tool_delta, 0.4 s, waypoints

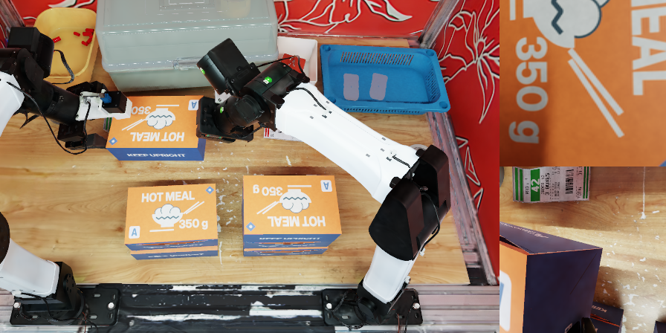R -51 657 420, -43 87 25, 90 42 11, 0. L -237 670 434, 57 81 16, -3 22 -98, 70. Camera 852, 4 88 47, 100 -5 0

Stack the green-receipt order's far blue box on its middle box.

R459489479504500496500 L539558476504506497499
